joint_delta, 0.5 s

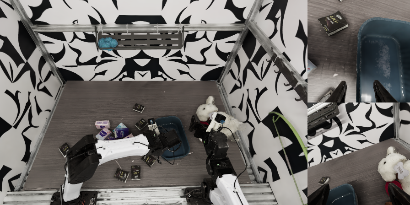R joints 5 32 16 7 3 22, 289 -293 207, 99 1 -17, -5 -93 -35, 87. L joints -68 116 89 -45 -32 -75, 249 -77 91, 59 -4 -81, 17 -97 17, 41. Camera -117 -31 879, 61 -4 -79, -4 -100 2

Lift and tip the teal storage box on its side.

R500494494523501492500 L500507508490498497499
